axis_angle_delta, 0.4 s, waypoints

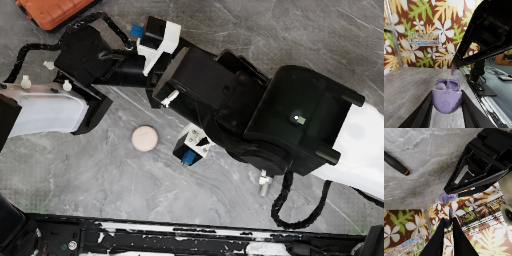R 233 -43 269, 67 1 -74, 44 80 41, 14. L 255 -10 213, -6 -99 9, -99 7 10, 49. Camera -6 5 803, 29 2 -96, 6 -100 0

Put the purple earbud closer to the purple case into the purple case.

right position: 0.2 1.0 -1.6; rotation: 0.27 0.69 -0.67 2.6; gripper: 0.8
left gripper: 3.9
